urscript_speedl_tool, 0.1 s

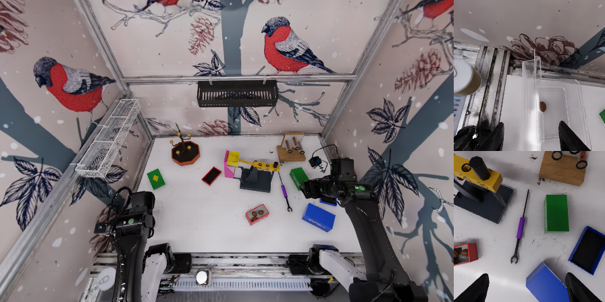R 330 684 373, -15 82 55, 97 0 26, 76. L -395 721 209, -68 73 9, -8 -20 98, 52. Camera 899, -2 77 64, 100 2 0

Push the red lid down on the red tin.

speedl(in_tool([0.000, 0.000, 0.000, 0.00, 0.00, 0.00]), a=5) # right
rq_move(39) # right
speedl(in_tool([0.001, 0.000, 0.004, -0.03, 0.00, -0.05]), a=5) # left
rq_move(220) # left
